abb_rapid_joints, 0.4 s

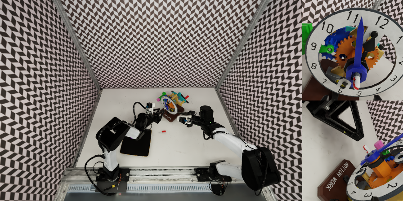R joints 13 72 36 7 -39 -67, 319 -120 169, 52 76 -39, 72 -15 68, 32. L joints -35 107 38 66 11 -24, 376 2 147, 69 -72 -5, -64 -64 42, 44. Camera -120 56 881, 63 1 -78, 0 -100 -2
T_ROB_R: MoveAbsJ [13.0,71.9,35.7,7.4,-38.9,-66.9], vmax, fine, tool0;
T_ROB_R: g_MoveTo 31.6;
T_ROB_L: MoveAbsJ [-35.3,106.8,38.4,66.3,10.8,-23.9], vmax, fine, tool0;
T_ROB_L: g_MoveTo 43.6;

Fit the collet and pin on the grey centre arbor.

T_ROB_R: MoveAbsJ [15.1,85.7,45.3,-8.1,-49.0,-66.4], vmax, fine, tool0;
T_ROB_R: g_MoveTo 30.5;
T_ROB_L: MoveAbsJ [-31.4,92.7,36.4,39.6,10.8,-35.2], vmax, fine, tool0;
T_ROB_L: g_MoveTo 44.0;
